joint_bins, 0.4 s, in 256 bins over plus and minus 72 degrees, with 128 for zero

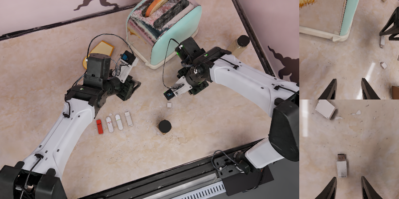R joints 17 106 69 -49 0 -91, 331 -208 40, 7 2 -100, 95 29 7, 41. L joints -30 116 80 -21 29 12, 385 -11 91, 19 -66 -73, -81 -52 26, 39. Camera 164 7 750, 21 -8 -97, -30 -95 1

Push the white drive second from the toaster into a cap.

128 133 128 128 128 128 115 128 128 128 128 128 128 110
